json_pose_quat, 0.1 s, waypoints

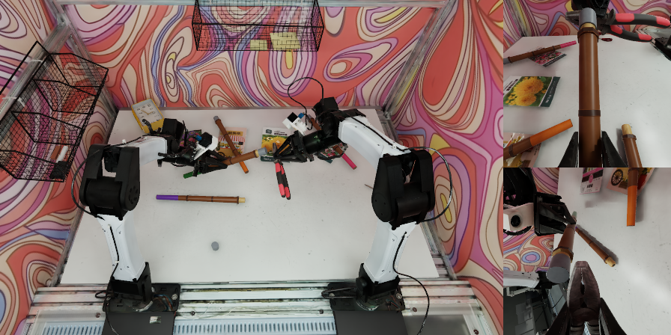R 359 -74 180, -5 85 -52, 23 -49 -84, 25. L 375 96 124, -1 -96 -29, -100 1 -1, 19. Camera -144 14 854, 57 -1 -82, -1 -100 1
{"right": {"position": [0.359, -0.074, 0.180], "rotation": [0.490, -0.863, -0.114, -0.033], "gripper": 0.025}, "left": {"position": [0.375, 0.096, 0.124], "rotation": [0.421, 0.563, -0.574, 0.420], "gripper": 0.019}}

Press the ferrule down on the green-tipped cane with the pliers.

{"right": {"position": [0.359, -0.056, 0.195], "rotation": [0.525, -0.840, -0.131, -0.043], "gripper": 0.000}, "left": {"position": [0.376, 0.098, 0.123], "rotation": [0.419, 0.563, -0.575, 0.420], "gripper": 0.000}}
